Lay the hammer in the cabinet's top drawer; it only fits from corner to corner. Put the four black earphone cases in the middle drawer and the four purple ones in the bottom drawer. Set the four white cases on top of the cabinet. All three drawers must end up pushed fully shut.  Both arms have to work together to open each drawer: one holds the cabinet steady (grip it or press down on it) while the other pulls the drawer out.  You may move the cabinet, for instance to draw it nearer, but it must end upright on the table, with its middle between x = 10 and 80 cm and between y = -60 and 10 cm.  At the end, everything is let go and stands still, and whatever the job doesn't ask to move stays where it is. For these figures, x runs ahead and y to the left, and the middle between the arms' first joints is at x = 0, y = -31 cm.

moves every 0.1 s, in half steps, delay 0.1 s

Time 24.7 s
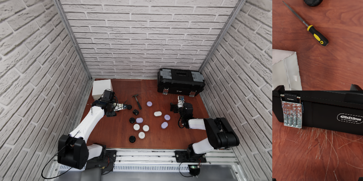C551 R593699378496541591600496506088 L461685355507589546510545411072

L447480571561492504500
L447464594566492508500
L445458597567490509500
L441454588568490511500
L436448581567488513500
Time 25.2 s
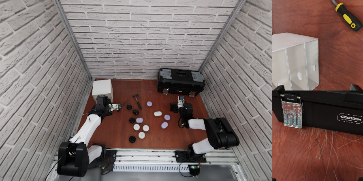C551 R593699378496541591600496506088 L451687363500573568512568428072

L435440568566488515500
L439434557563488515500
L449436544555490513500
L461448540545494511500
L471458536537494509500
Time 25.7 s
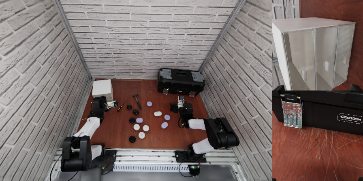C551 R593699378496541591600496506088 L440685372490552585510585449072

L477470530531496507500
L481476523526496504500
L480476521524496503500
L481476519521496504500
L483478516521496504500
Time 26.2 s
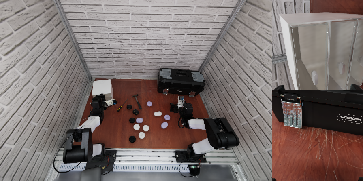C551 R593699378496541591600496506088 L437685377487544589507590457072

L483478516520496503500
L487476510520496503500
L488476504518496502500
L492474502516496501500
L491478499514498499500
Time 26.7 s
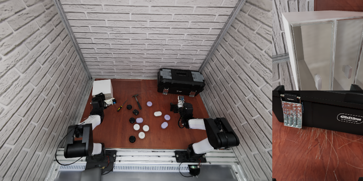C551 R593699378496541591600496506088 L436685380486541590506591460072

L492480498512498500500
L492482498512498500500
L494484499510498499500
L497482501509498501500
L499484502507498500500
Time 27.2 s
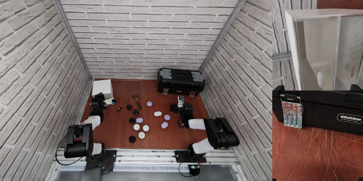C551 R593699378496541591600496506088 L435684379485538591506593463072

L500488500
L501492498
L501496498
hold
hold
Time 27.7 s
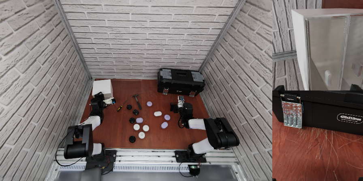C551 R593699378496541591600496506088 L435682380485535592506594466072

hold
hold
L499506509
L497508517
L495510523
